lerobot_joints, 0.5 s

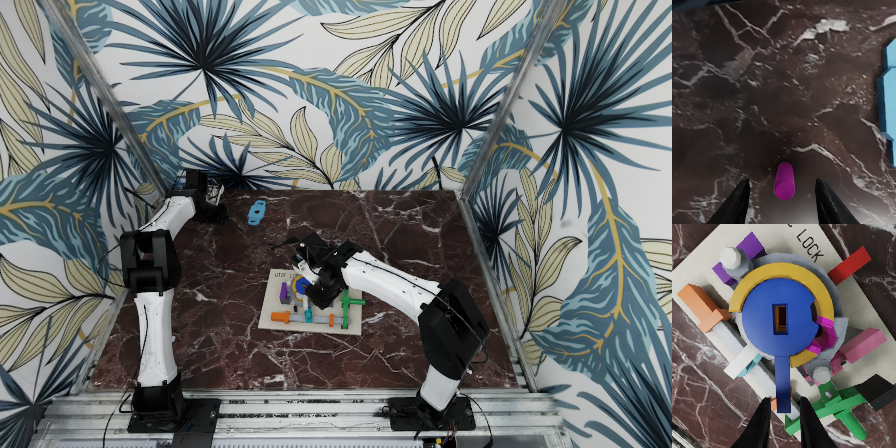R joints 45 99 76 -53 -1 -4, 259 -39 107, 15 20 -97, 75 -66 -2, 22. L joints 3 141 120 -40 4 8, 590 324 32, 46 -6 -88, -12 -99 0, 46. Camera -113 -65 890, 62 -1 -79, -1 -100 1
{"right_j1.pos": 45.1, "right_j2.pos": 98.7, "right_j3.pos": 76.5, "right_j4.pos": -53.3, "right_j5.pos": -0.6, "right_j6.pos": -3.8, "right_grip.pos": 24, "left_j1.pos": 2.8, "left_j2.pos": 141.0, "left_j3.pos": 119.6, "left_j4.pos": -40.1, "left_j5.pos": 4.5, "left_j6.pos": 8.4, "left_grip.pos": 50}

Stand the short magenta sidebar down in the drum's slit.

{"right_j1.pos": 45.1, "right_j2.pos": 96.5, "right_j3.pos": 83.9, "right_j4.pos": -61.1, "right_j5.pos": -0.9, "right_j6.pos": -4.2, "right_grip.pos": 25, "left_j1.pos": 2.7, "left_j2.pos": 141.2, "left_j3.pos": 120.9, "left_j4.pos": -39.5, "left_j5.pos": 5.1, "left_j6.pos": 8.9, "left_grip.pos": 51}
